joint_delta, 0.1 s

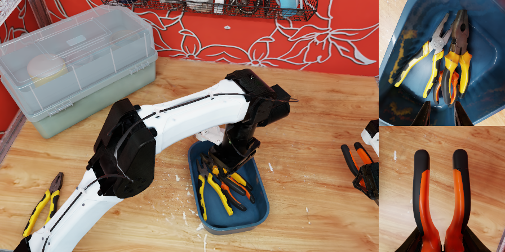R joints -17 70 52 -53 -14 -34, 260 -346 138, 39 13 -91, 32 -95 0, 46. L joints -51 138 132 -87 2 -103, 276 -50 92, -7 5 -100, 78 -62 -8, 31. Camera -109 1 724, 62 7 -78, 13 -99 1

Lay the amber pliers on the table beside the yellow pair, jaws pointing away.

R500500500500500500456 L499503502503499499501
